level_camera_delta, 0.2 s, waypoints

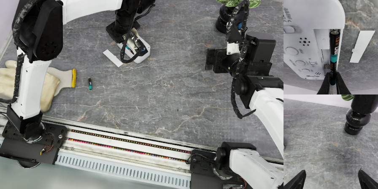R 250 565 394, -5 58 81, 100 0 7, 91. L -80 649 511, -18 96 20, -75 -1 -66, 9. Camera 710, 0 92 40, 100 1 0

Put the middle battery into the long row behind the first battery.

R500500500500500500499 L500500500500500500512
